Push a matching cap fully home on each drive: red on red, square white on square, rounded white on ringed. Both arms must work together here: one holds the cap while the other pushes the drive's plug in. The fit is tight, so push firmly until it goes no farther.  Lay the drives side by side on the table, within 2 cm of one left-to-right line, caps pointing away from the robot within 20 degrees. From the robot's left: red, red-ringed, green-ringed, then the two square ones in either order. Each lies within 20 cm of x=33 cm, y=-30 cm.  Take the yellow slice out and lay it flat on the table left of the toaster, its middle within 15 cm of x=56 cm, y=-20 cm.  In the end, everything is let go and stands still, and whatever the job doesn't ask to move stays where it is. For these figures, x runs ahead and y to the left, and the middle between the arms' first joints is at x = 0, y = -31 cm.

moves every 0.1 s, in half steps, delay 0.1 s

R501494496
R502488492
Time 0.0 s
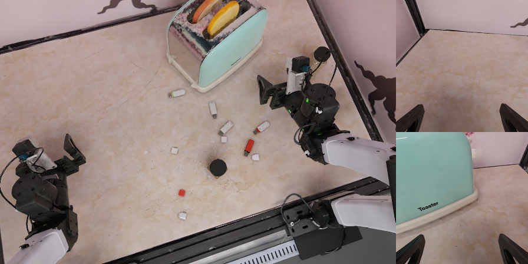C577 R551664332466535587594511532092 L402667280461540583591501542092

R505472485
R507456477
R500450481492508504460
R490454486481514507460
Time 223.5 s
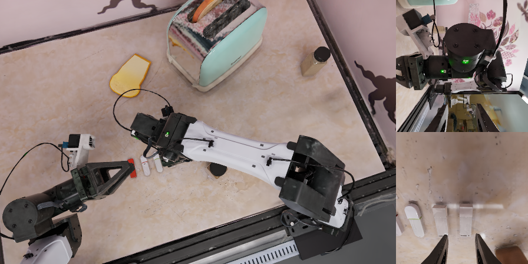C577 R486676275492600502595507531035 L464635263590499544499400499034

R606408602509542519500
R629442610505548510500
R635458599504548508500
R632456587506546508500
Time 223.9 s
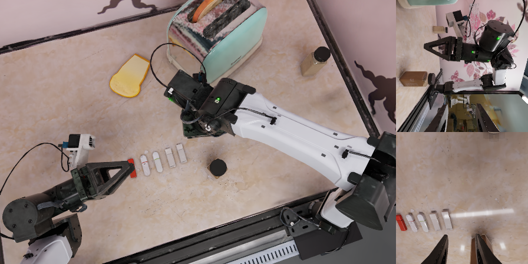C577 R501661292483598510598516511035 L464635263590499544499400499034

R613456573506540508500
R598460560508534509500
R568472536506524506500
R548482519505516506500
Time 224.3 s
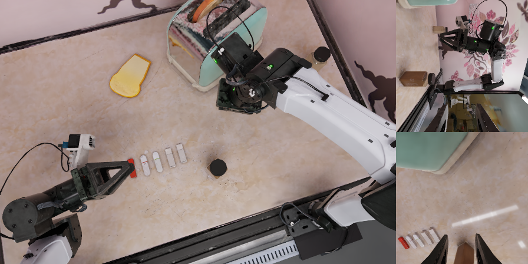C577 R520656306484597516598518488035 L464635263590499544499400499034

R525486508503508503500
R515488500503504503500
R509488497
R507488498505502504500
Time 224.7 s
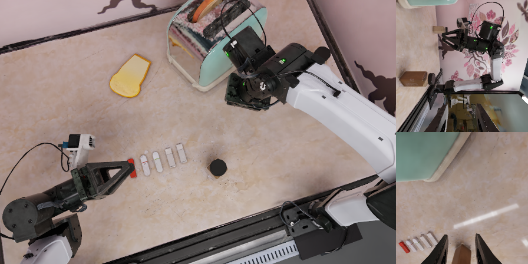C577 R523655307484597516597518484035 L464635263590499544499400499034

R507488498505502506500
R507488498505502506500
R504486501505502506500
R499490504
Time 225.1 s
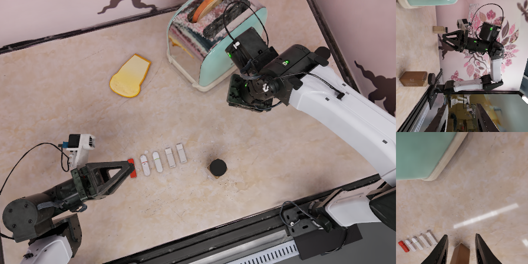C577 R524655307484597517597519484035 L464635263590499544499400499034

R496496505
R497502503
hold
hold
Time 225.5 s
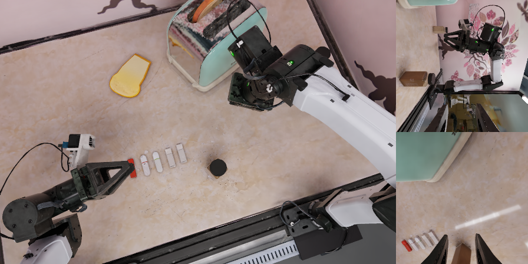C577 R524654307483597518597520484035 L464635263590499544499400499034

hold
hold
hold
hold
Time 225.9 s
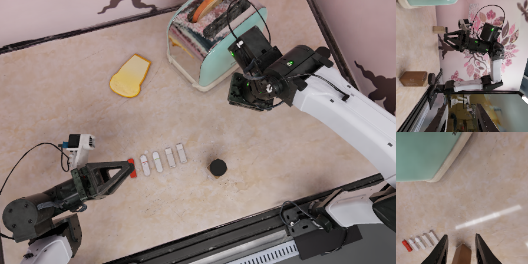C577 R524654307482597518596521484035 L464635263590499544499400499034

hold
hold
hold
hold
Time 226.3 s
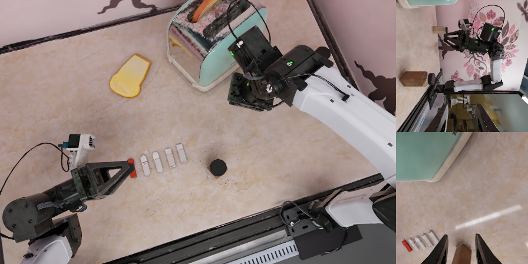C577 R524654307482597518596521484035 L464635263590499544499400499034

hold
hold
hold
hold
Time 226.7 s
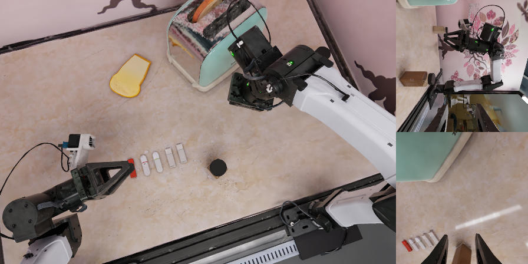C577 R524654307482597518596521484035 L464635263590499544499400499034

done
